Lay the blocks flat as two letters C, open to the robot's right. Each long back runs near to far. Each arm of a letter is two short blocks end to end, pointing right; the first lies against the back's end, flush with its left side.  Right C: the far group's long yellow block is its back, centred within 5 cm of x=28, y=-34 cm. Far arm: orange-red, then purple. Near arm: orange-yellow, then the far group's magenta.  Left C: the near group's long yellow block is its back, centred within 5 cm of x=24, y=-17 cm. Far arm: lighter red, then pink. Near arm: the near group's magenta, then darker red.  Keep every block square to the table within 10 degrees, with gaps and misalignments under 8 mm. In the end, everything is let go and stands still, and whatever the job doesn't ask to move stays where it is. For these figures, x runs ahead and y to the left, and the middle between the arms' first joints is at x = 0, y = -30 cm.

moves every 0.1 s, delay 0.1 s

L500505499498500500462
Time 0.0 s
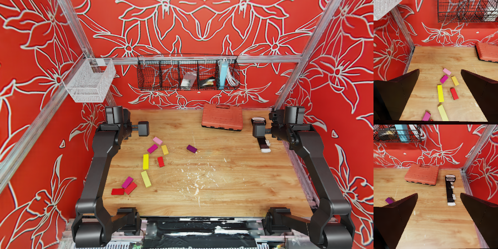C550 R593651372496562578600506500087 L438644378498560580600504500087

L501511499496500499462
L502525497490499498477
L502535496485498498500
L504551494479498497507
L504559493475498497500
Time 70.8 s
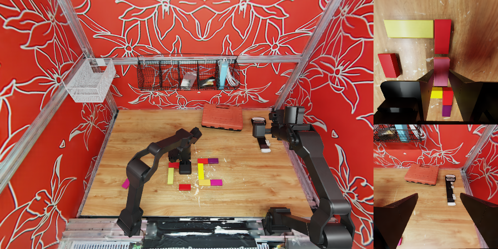C550 R593651372496563578600506500086 L494712361496600501503499600025

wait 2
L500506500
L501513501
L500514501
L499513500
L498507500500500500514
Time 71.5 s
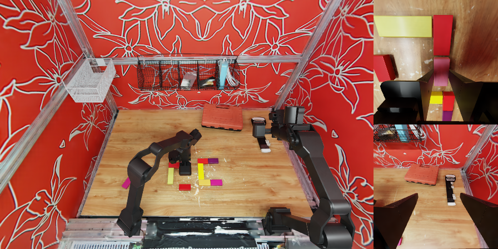C550 R593651372496563578600506500086 L494716361496600501503499600025

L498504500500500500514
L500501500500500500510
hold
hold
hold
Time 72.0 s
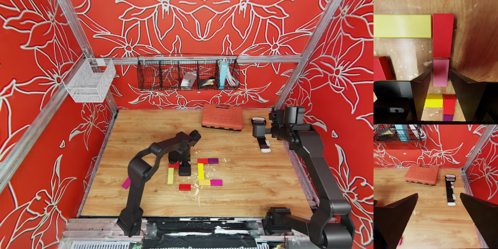C550 R593651372496563578600506500086 L494717362496600501504499600038

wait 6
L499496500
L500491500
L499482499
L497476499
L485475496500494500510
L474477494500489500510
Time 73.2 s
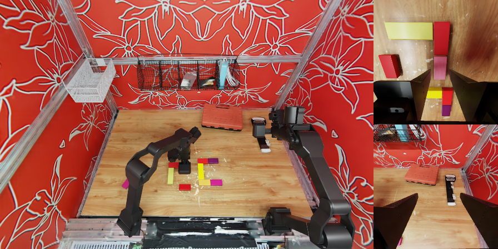C550 R593651372496563578600506500086 L493710361496600501503499600041

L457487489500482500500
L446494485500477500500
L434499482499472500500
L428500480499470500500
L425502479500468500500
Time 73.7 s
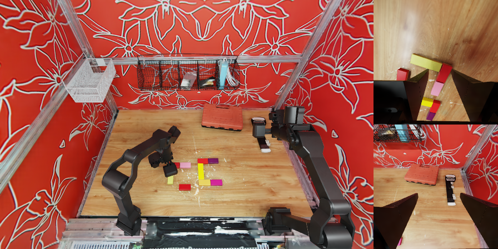C550 R593651372496563578600506500086 L468704353496600499466500594047

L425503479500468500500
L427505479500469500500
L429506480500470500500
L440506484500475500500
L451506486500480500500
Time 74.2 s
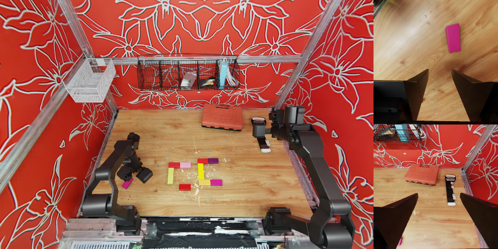C550 R593651372496563578600506500086 L433706341497600497422500563047

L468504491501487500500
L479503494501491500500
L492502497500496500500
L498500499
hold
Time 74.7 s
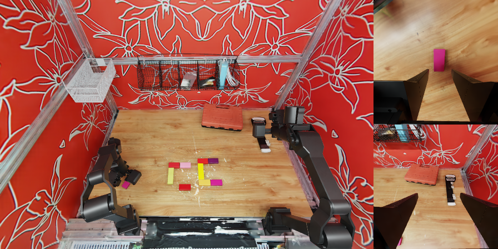C550 R593651372496563578600506500086 L421708337497600497412499548047

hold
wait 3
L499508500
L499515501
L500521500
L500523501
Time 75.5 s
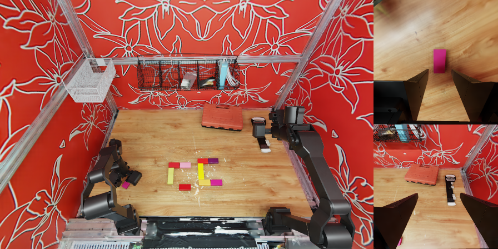C550 R593651372496563578600506500086 L420711338497600497412499547047

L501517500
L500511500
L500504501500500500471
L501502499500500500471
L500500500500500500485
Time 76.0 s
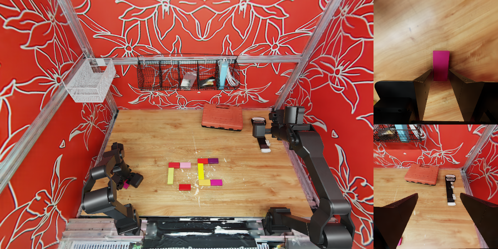C550 R593651372496563578600506500086 L421718338498600497412499548029

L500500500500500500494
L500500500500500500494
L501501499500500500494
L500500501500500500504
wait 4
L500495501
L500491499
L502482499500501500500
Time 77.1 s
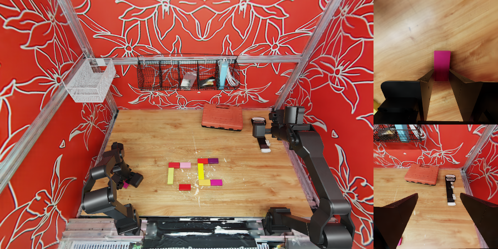C550 R593651372496563578600506500086 L421717338497600497412499548025

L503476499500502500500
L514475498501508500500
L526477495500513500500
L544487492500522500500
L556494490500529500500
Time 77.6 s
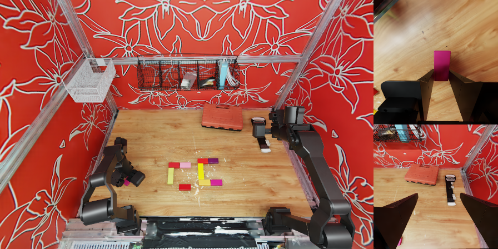C550 R593651372496563578600506500086 L428706337497600497420499559025

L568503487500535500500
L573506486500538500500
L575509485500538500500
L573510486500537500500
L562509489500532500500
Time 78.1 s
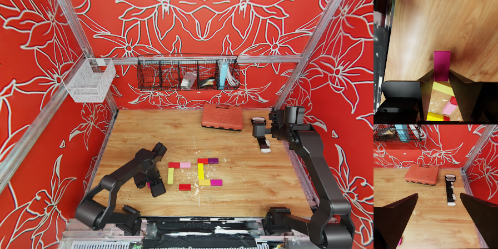C550 R593651372496563578600506500086 L461708332496600499470499595025

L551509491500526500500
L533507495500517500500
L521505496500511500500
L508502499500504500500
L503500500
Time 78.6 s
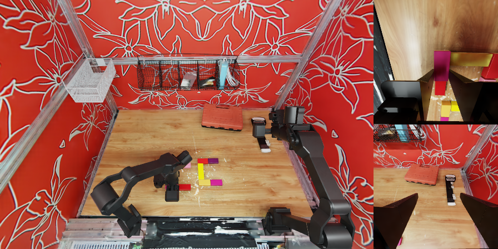C550 R593651372496563578600506500086 L480712330496600500503500600025

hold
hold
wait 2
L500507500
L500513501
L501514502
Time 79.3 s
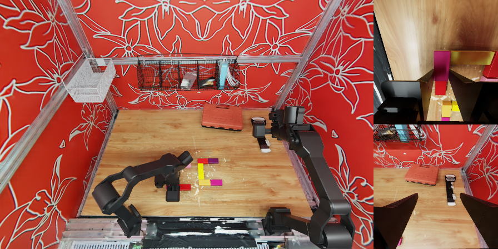C550 R593651372496563578600506500086 L481714330496600500503500600025

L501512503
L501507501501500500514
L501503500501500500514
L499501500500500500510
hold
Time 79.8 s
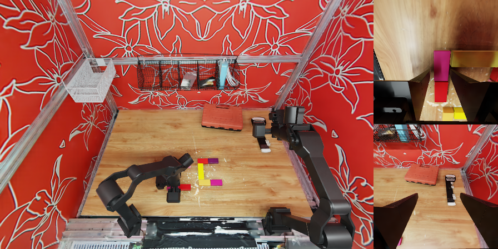C550 R593651372496563578600506500086 L481718330496600501504499600039

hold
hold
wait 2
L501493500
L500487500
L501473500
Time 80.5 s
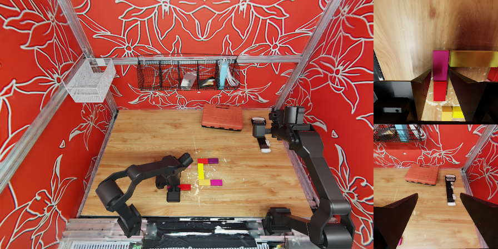C550 R593651372496563578600506500086 L481716331497600501503499600037

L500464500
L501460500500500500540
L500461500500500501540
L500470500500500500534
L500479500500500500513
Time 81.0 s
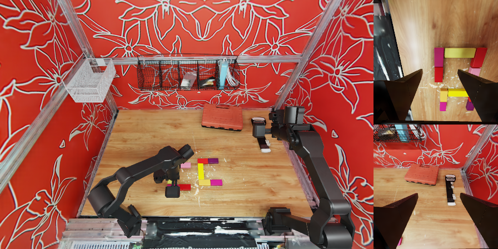C550 R593651372496563578600506500086 L481699331496600501504499600078

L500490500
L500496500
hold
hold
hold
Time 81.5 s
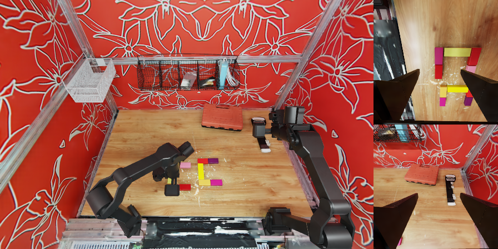C550 R593651372496563578600506500086 L481695331496600501504500600086

hold
hold
hold
hold
hold
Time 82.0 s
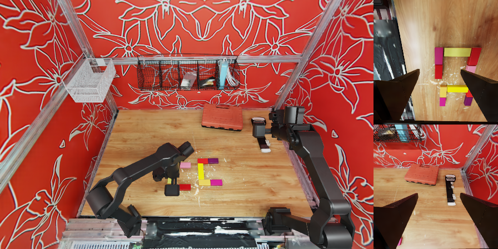C550 R593651372496563578600506500086 L481695331496600501504500600086

hold
hold
hold
hold
hold
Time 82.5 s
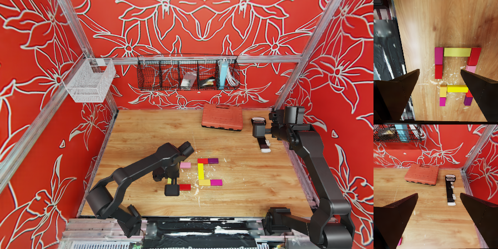C550 R593651372496563578600506500086 L481695331496600501504500600086

done
